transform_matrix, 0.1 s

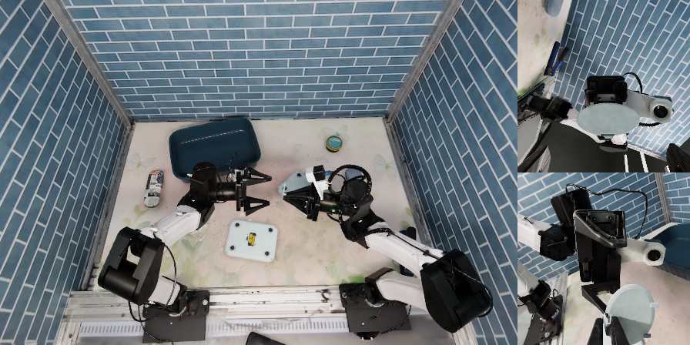R 244 -48 240, 24 97 -4, 88 -24 -41, 4. L 267 15 235, -1 -100 -7, 41 -7 91, 87. Camera -112 43 980, 51 -1 -86, -4 -100 -1
right matrix: 0.402 0.884 0.240 0.244 -0.063 -0.235 0.970 -0.048 0.913 -0.405 -0.039 0.240; gripper: 0.004
left matrix: 0.914 0.406 -0.009 0.267 0.021 -0.069 -0.997 0.015 -0.406 0.911 -0.072 0.235; gripper: 0.087

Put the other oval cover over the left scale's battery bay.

right matrix: 0.402 0.883 0.241 0.244 -0.062 -0.237 0.970 -0.047 0.914 -0.405 -0.040 0.239; gripper: 0.000
left matrix: 0.914 0.405 -0.009 0.266 0.021 -0.069 -0.997 0.012 -0.405 0.912 -0.071 0.235
